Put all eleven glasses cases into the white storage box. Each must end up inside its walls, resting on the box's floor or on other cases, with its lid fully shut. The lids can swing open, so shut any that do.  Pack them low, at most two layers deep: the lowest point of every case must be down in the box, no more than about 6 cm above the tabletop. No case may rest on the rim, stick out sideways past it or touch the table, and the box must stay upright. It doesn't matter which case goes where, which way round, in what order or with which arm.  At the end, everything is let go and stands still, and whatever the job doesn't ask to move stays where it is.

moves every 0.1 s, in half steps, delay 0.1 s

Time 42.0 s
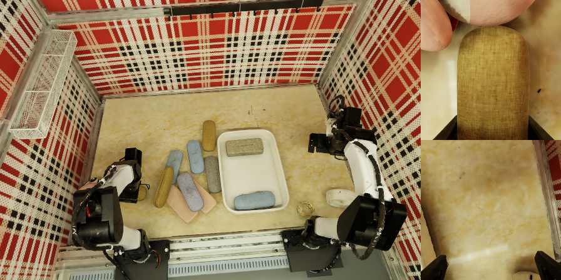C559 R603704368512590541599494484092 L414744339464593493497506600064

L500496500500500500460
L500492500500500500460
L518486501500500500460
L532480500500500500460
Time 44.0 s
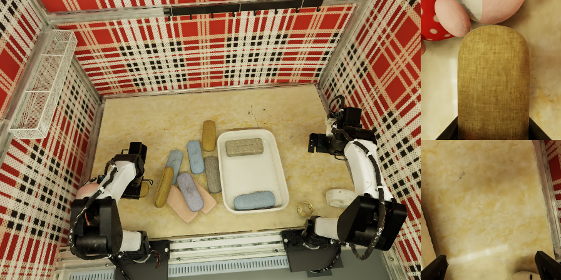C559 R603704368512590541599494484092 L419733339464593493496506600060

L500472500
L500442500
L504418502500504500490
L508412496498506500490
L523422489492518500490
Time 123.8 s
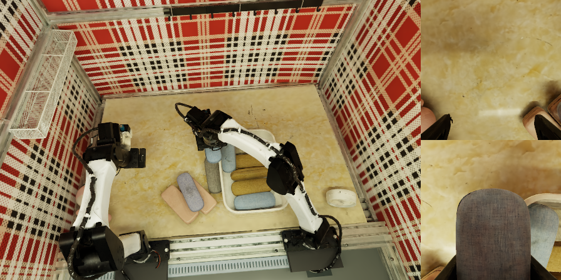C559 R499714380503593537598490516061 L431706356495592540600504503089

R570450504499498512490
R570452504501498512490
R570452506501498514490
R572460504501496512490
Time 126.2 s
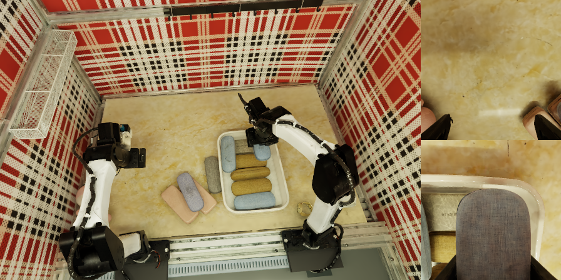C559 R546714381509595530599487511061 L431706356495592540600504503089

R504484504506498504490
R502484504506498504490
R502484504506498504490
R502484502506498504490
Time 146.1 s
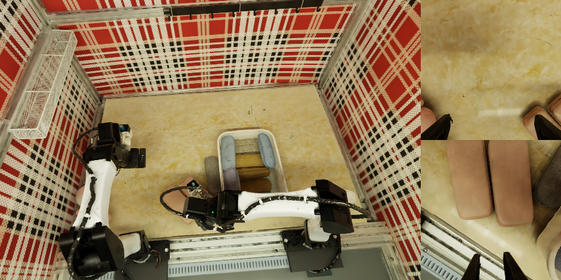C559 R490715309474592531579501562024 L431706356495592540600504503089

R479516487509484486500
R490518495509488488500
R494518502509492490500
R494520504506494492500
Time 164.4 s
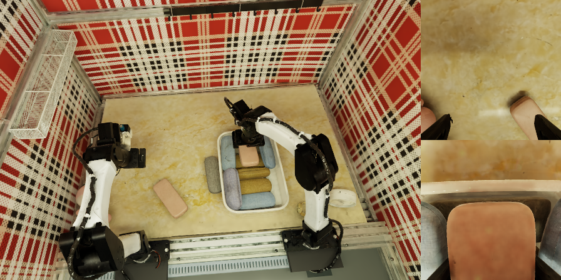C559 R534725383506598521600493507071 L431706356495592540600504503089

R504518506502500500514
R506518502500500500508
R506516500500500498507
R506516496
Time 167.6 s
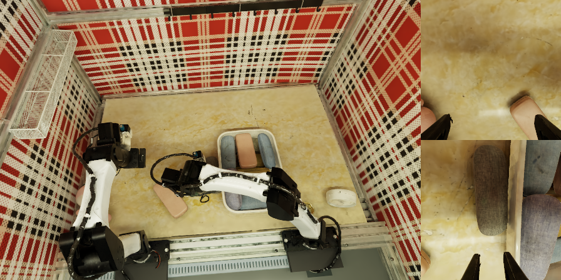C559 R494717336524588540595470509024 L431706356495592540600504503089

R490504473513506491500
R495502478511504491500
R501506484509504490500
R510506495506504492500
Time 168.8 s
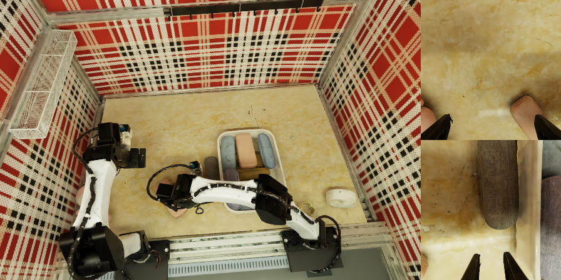C559 R491724331528586543594466506024 L431706356495592540600504503089

R506500500506502496500
R506500500506502494500
R508498500506502494500
R508500498504500494500
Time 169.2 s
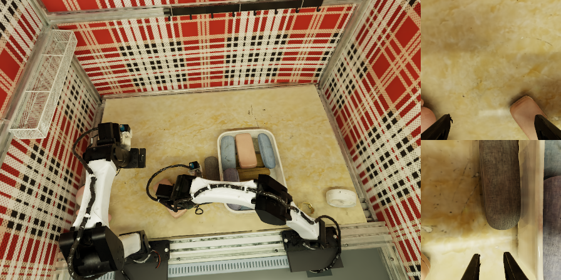C559 R491725331528585544594466506024 L431706356495592540600504503089

R508496498
R508496500
R508496500
R506498500
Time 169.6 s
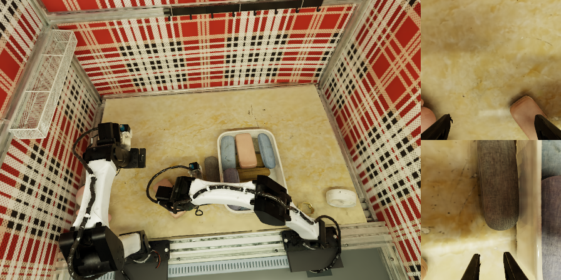C559 R491725331529584545593465505024 L431706356495592540600504503089

hold
hold
hold
R516514503497502490500
R532530508493502480500
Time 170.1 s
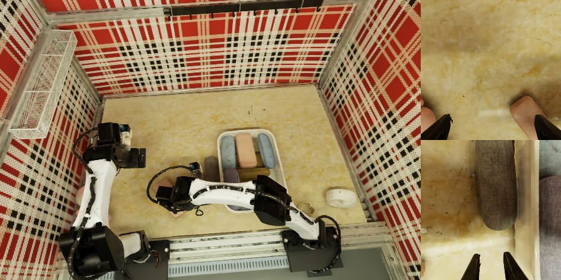C559 R492725331530584545593464505024 L431706356495592540600504503089

R538546508494504474500
R536558508492504473500
R534562508493502482500
R534560506495502490500
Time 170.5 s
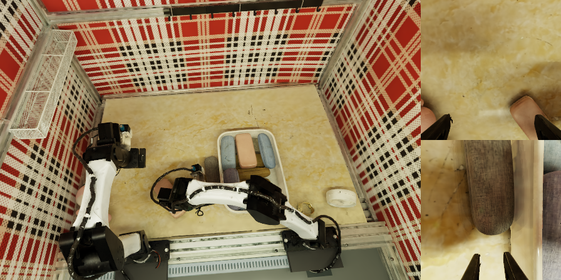C559 R496731332540581543589454505024 L431706356495592540600504503089

R528552500
R514542495
R489522509499500514500
R468504526501500522500
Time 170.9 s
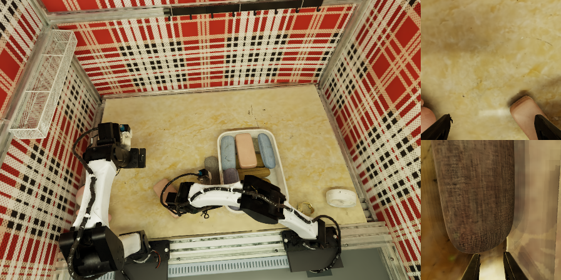C559 R504741331547578541584446505024 L431706356495592540600504503089

R446490535500500536500
R438486540497500544500
R426486540497500554500
R420486535497498558500
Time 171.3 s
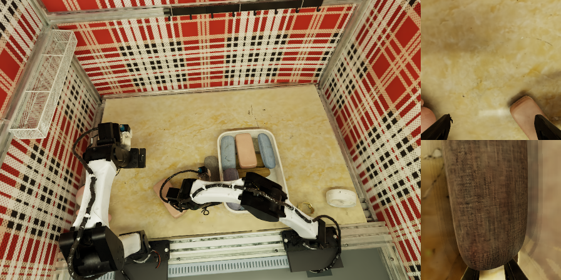C559 R500742335540582541589454504024 L431706356495592540600504503089

R414484533497502552500
R408484535497504546500
R404482536498508542500
R404486536500512536500
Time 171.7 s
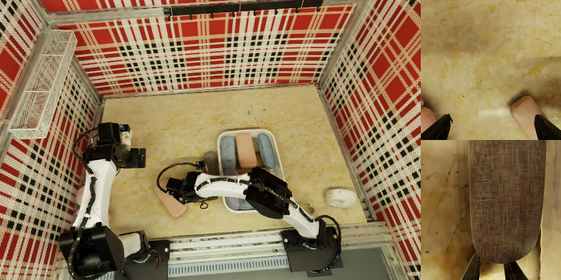C559 R493740340525588540596472503024 L431706356495592540600504503089

R420490529498518530500
R435488522499524524500
R459464512499534520504
R476440503499544518500
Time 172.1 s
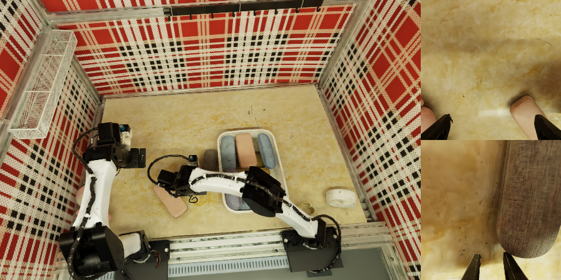C559 R481738344517590540599484494024 L431706356495592540600504503089

R498432508499550514518
R513436515499554510516
R530458530498548504533
R542480540496542500526
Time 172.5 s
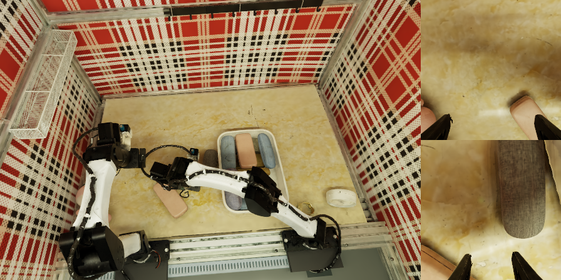C559 R479726347517591539596494473048 L431706356495592540600504503089

R544492543494534498514
R528496530496524498500
R515494521498518502525
R509494517498514502525
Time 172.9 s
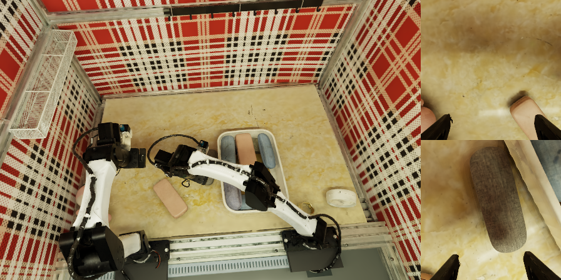C559 R485724354525591534590492457073 L431706356495592540600504503089

R507494518498512502514
R505494520498510504500
R509496521498512502500
R509496519498510502500
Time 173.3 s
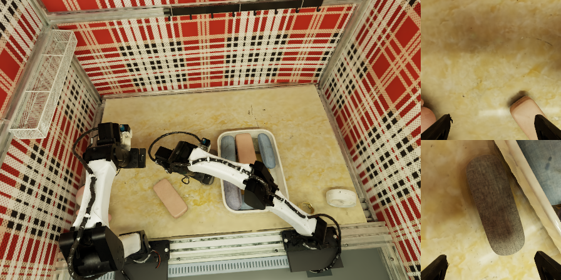C559 R487723356527590533587492452092 L431706356495592540600504503089

R505496518498510504500
R505498516498508504500
R503498512498508504500
R500500508498506504500
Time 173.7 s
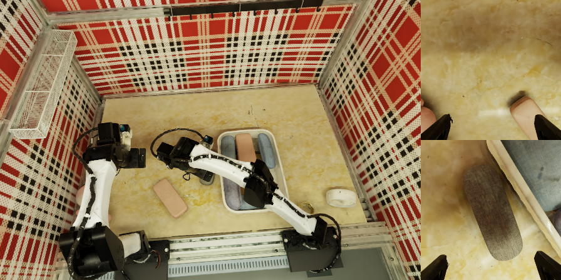C559 R488722358528590532585492449092 L431706356495592540600504503089

R496502504
R494504504
R494504504
R494504504
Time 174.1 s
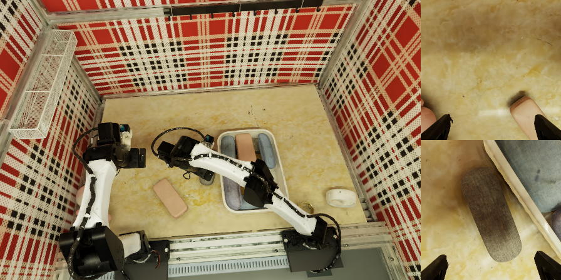C559 R489721358529590532585492447092 L431706356495592540600504503089

R496502504
R496502502
R496502502
R496502500
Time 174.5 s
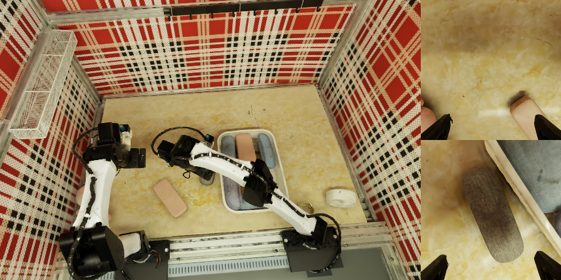C559 R489722359528591531584492447092 L431706356495592540600504503089

hold
hold
hold
hold
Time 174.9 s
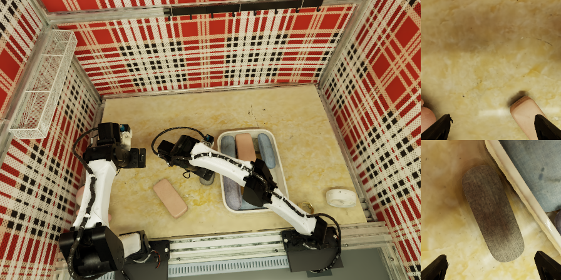C559 R488722359528591530584492447092 L431706356495592540600504503089

hold
R498506500500488494500
R496512498501476488500
R496518498501466482494
R500522500503460478494
R504526500503456476492
R504526502506454474495
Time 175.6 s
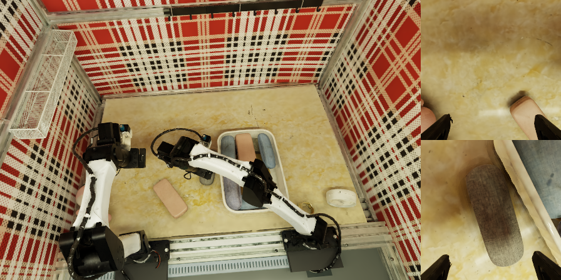C559 R488725359529590532589486457086 L431706356495592540600504503089

R502522506507458480495
R502520508511460485500
R504514506510470493500
R498496508512480501500
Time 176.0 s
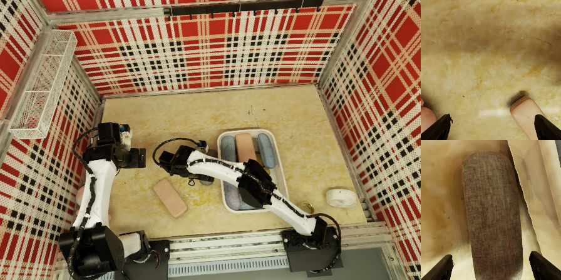C559 R491736357536586535593472474080 L431706356495592540600504503089

R489484511514486509500
R489484513513490511500
R497488512512492509500
R501490512512494509500
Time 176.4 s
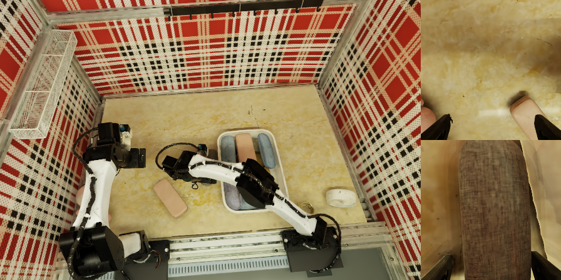C559 R492740357535586538594471479080 L431706356495592540600504503089

R501492510510496507491
R502494508508496504491
R502494506506496502487
R506494504506496500492
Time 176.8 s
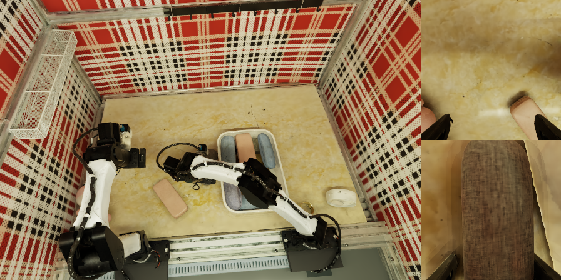C559 R491741358531586540595475479070 L431706356495592540600504503089

R506490504504496498460
R508486502504496498460
R490456501502496498460
R470428502502496498460
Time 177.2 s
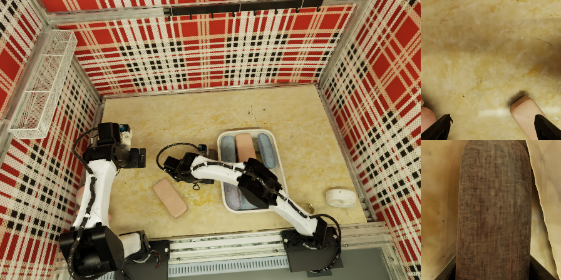C559 R491741358531586541595476479061 L431706356495592540600504503089

R466402502504496504460
R482398497506498508490
R509406482502498506490
R507398482503498510490
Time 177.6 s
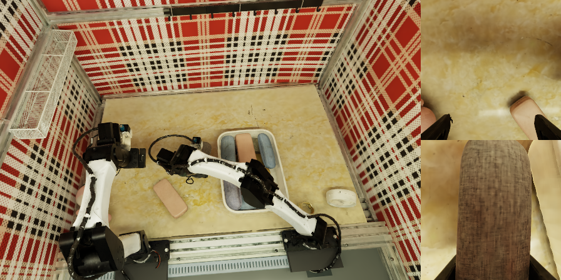C559 R485730361526586543596481479061 L431706356495592540600504503089

R499400488505498514490
R494408494507498516490
R496428494507498512490
R498448492506498508490
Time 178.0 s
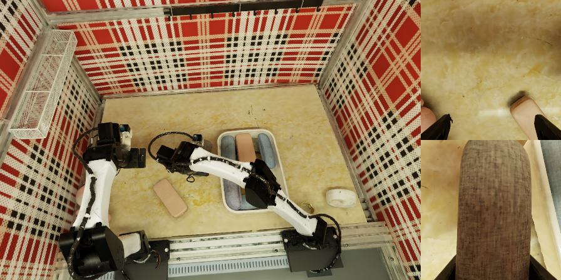C559 R485724360524587543596484479061 L431706356495592540600504503089

R498456492504498506490
R498456492504498506490
R498458494504498506490
R496464498504498506490
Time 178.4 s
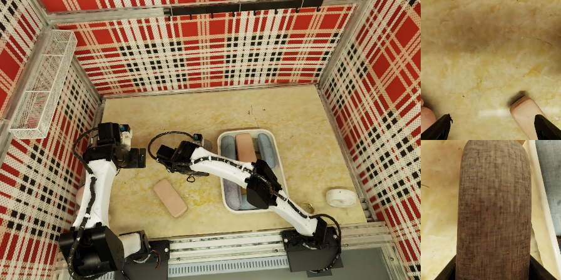C559 R486721359523587543597484480061 L431706356495592540600504503089

R498478502504500504490
R500494502
R502506502
R502510502
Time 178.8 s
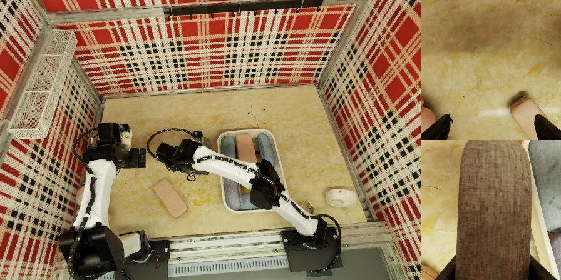C559 R485716359520587544597488480061 L431706356495592540600504503089

R502508502
R500508502
R500508502
R500508502
R500508502
R500508502
R500508502
R525498491502498500490
R547486481502496500490
R566472472504494502490
R558440475509492513490
R551432479511490519490
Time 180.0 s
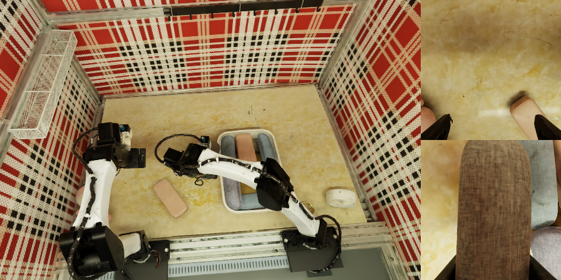C559 R495718354526587543596481480061 L431706356495592540600504503089

R553440479511488517490
R557456477509488513490
R560466475507488510490
R560472475507488510490
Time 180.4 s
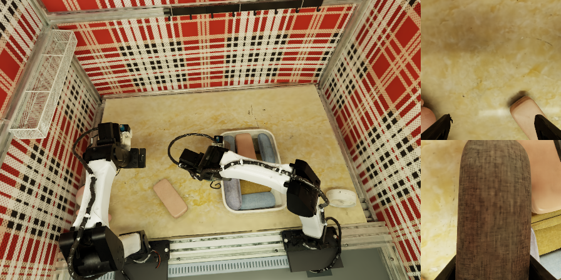C559 R506710350519586547598487483061 L431706356495592540600504503089

R562474474507488510490
R564478474509488511490
R564480474510488509490
R566486472508488508490
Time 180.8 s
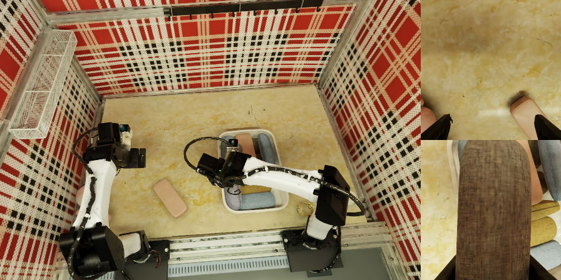C559 R518707344515586549599490487061 L431706356495592540600504503089

R564490474508488508490
R566496472508488508490
R566496472508488508490
R566500472508488508490
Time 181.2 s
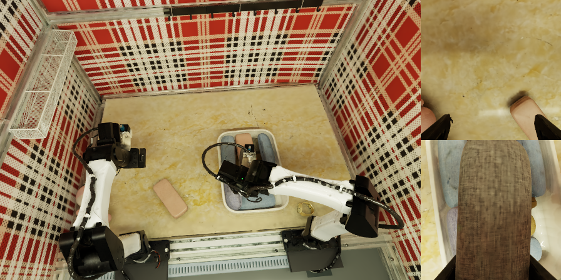C559 R530705339512585552599492491061 L431706356495592540600504503089

R566502472508488506490
R541504482506490504490
R535508486506492504490
R533514486504492502490
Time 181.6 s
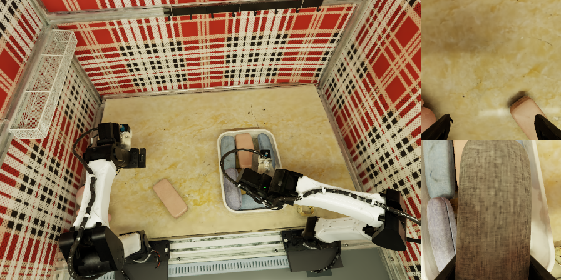C559 R541705334507584554600495494061 L431706356495592540600504503089

R539520484504492502490
R527512488504492504490
R518514493502494498490
R512518497502494494490
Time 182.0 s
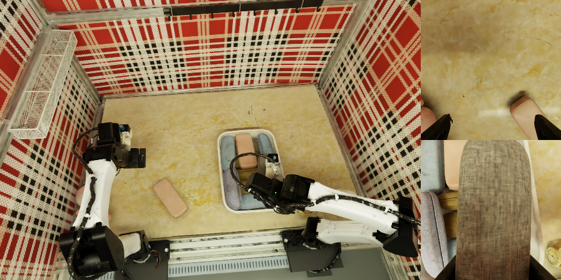C559 R546706332505583555600496496061 L431706356495592540600504503089

R514524497503494490490
R514524497501494490490
R514522497503496490490
R514520497503496490490
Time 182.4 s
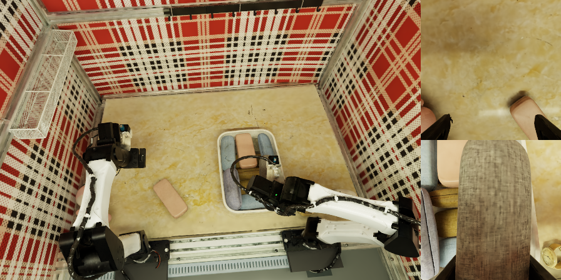C559 R548709331508583556600492498061 L431706356495592540600504503089

R516522497503496490490
R512520499500498492490
R508516500
R504512500
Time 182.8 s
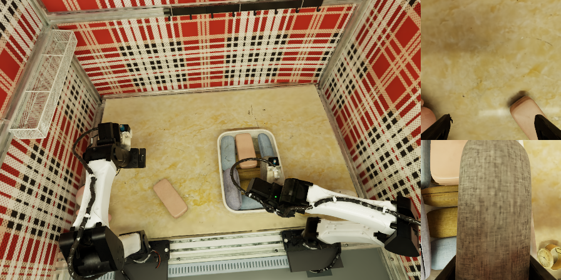C559 R549710331510582556599489498061 L431706356495592540600504503089

R504510500
R504510500
R504512500
R504510500
R500506500
hold
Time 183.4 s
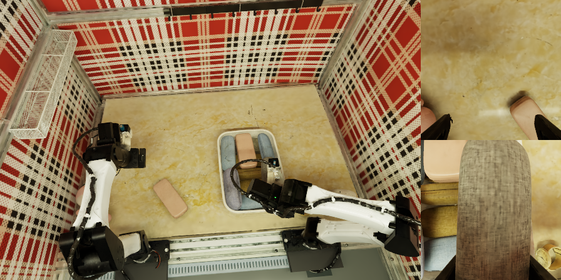C559 R551712330512582556599486499061 L431706356495592540600504503089

R496498502
hold
hold
hold
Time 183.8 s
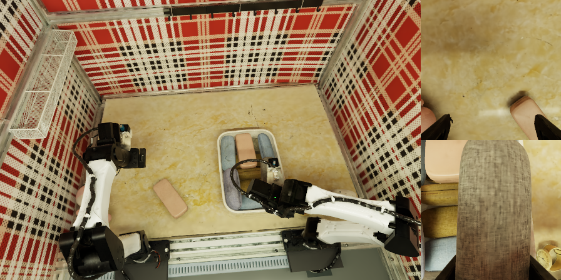C559 R550712330511582556599487499061 L431706356495592540600504503089

hold
R510510499501500486490 L480500499
R518520497500500472490 L460500498
R522532497500500460490 L444500497
R524538499501502454490 L442500499
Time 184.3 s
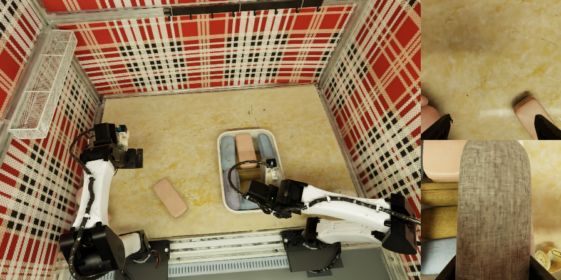C559 R550714331516581557598480500061 L426706355493591540600505506089

R526546502502504462490 L446504501500506498500
R526556502502504470490 L448504503500508498500
R526550502503504482490 L468502504502508498500
R520538503502504492490 L488498507502510498500
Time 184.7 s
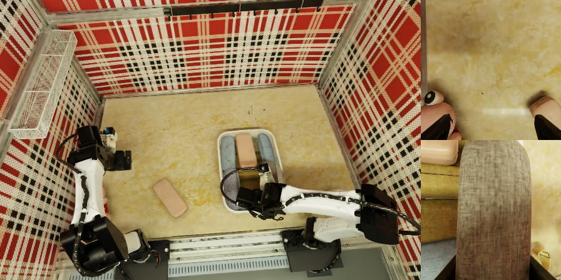C559 R553722330532576556592461501061 L416708354492592538600505508089

R510520503 L501494510504508496500
R506510500 L503494510504506496500
R506504498502502500514 L501494510504504496500
R508502498502502498508 L499494510
